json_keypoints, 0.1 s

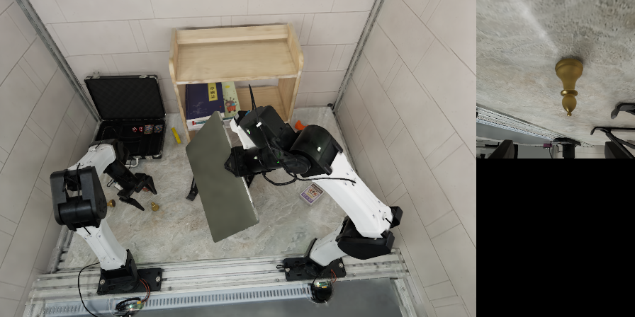R 178 -44 402, 36 59 -73, -36 80 47, 15. L 256 262 83, -30 -44 -85, 86 -51 -4, 66. Camera -182 -38 956, 56 -4 -83, -7 -100 0
{"right": {"points": [135.7, -114.6, 488.8, 184.7, -58.4, 393.2, 172.1, -30.0, 409.9]}, "left": {"points": [292.5, 313.9, 185.1, 293.4, 239.4, 81.7, 219.3, 283.8, 85.1]}}

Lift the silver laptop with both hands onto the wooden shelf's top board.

{"right": {"points": [122.9, -122.3, 526.7, 182.0, -48.0, 452.7, 176.1, -33.5, 465.2]}, "left": {"points": [299.4, 314.8, 182.4, 305.7, 240.8, 78.9, 231.9, 284.8, 78.6]}}
